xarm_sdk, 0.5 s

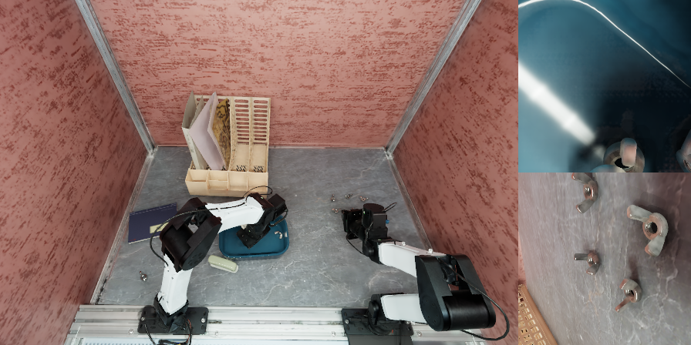R 338 -266 68, 79 15 -59, -58 -11 -81, 13. L 258 84 25, 8 19 -98, 69 -72 -8, 42. Camera -135 51 896, 63 0 -78, 1 -100 0
right.set_servo_cartesian([338.1, -266.2, 68.2, -126.1, 0.1, -79.2])
right.set_gripper_position(124)
left.set_servo_cartesian([257.6, 83.9, 25.5, -175.3, -11.1, 43.1])
left.set_gripper_position(398)

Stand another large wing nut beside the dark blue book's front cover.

right.set_servo_cartesian([338.2, -266.2, 68.5, -125.9, 0.1, -79.1])
right.set_gripper_position(133)
left.set_servo_cartesian([265.1, 122.8, 24.4, -178.5, -11.3, 44.3])
left.set_gripper_position(365)
